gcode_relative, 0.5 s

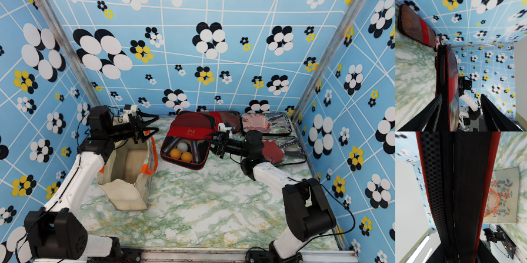R 367 -31 288, 24 97 7, -12 10 -99, 25. L 385 150 355, 45 -88 -15, 0 -17 99, 64. Camera -101 -17 914, 63 1 -78, 2 -100 -1

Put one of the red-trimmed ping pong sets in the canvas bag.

T1 G91 G1 X-2.5 Y7.8 Z4.1 A0.8 B-0.2 C3.9 S0.0
T2 G91 G1 X0.0 Y0.0 Z0.0 A0.0 B0.0 C0.0 S64.2
